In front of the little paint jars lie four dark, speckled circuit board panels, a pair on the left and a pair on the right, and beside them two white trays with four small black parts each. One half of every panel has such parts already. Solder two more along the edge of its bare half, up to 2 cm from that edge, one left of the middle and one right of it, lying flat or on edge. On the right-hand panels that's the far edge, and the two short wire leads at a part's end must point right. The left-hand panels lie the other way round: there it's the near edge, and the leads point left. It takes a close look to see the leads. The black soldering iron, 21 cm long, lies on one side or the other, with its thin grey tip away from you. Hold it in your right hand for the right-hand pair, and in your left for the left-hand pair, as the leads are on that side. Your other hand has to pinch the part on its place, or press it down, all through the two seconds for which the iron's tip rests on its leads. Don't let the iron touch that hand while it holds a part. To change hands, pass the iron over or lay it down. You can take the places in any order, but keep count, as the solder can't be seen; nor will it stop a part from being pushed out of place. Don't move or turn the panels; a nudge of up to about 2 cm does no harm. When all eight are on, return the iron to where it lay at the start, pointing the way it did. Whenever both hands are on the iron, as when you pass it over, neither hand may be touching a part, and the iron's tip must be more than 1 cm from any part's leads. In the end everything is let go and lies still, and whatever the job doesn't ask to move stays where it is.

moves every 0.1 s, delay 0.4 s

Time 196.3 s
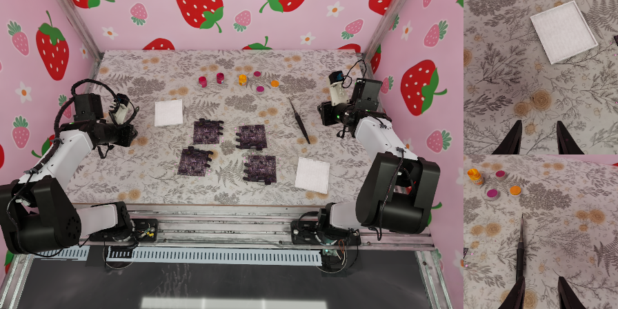C563 R571678386482568571597499526035 L413686366516581556596500473036

hold
hold
hold
hold
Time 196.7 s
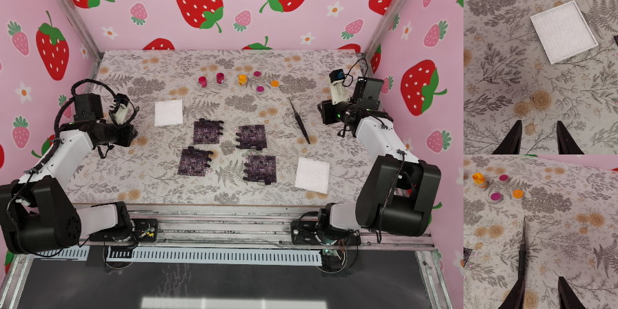C563 R571675386481566572596498527035 L413686366516581556596500473036

hold
hold
hold
hold
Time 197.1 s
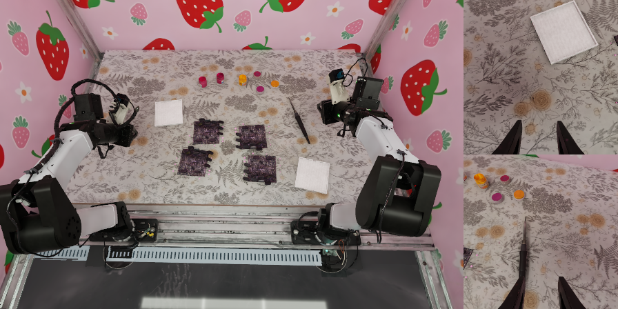C563 R570675386480566572596499527035 L413686366516581556596500473036

hold
hold
hold
hold
